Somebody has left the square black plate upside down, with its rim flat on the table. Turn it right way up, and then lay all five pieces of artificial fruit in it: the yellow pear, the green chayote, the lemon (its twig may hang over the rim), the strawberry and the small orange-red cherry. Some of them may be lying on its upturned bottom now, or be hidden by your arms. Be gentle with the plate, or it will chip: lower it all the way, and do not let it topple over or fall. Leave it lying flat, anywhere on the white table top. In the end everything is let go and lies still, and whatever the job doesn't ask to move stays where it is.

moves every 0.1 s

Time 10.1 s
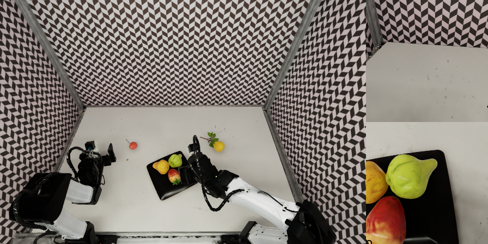C550 R506693346466571561592511539092 L403694372481514597598500519092

R477505479488498489500
R483507481490499489500
R486507483491499489500
R489505487493500491500
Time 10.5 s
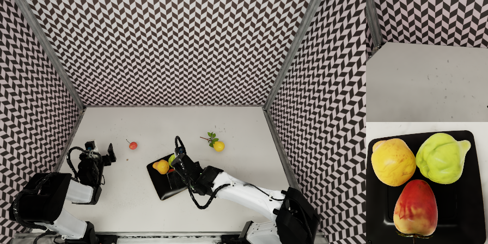C550 R497694340469580552590507543092 L403694372481514597598500519092

R494502491495501492500
R497504493496501493500
R499506495497500493500
R499507496497500494500
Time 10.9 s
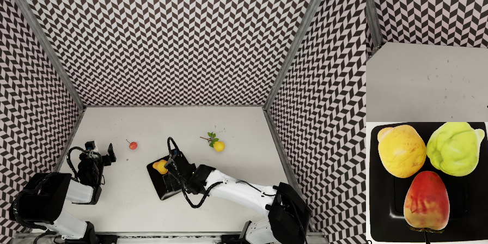C550 R495696338473584547590504544092 L403694372481514597598500519092

R499506497498500494500
R497504497498499495500
R497504497499499495500
R497504498499499495500
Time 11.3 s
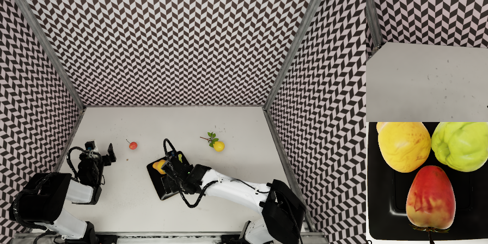C550 R493699336475586545589502545092 L403694372481514597598500519092

R499502499499500496500
hold
R502498500
R502498500
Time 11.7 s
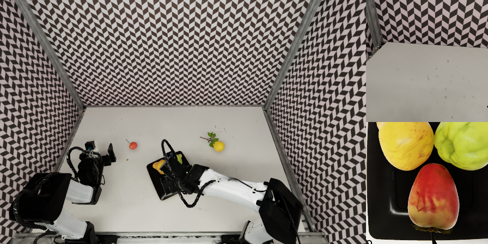C550 R493699336476587544589501545092 L403694372481514597598500519092

R502498500
R501498500
hold
hold
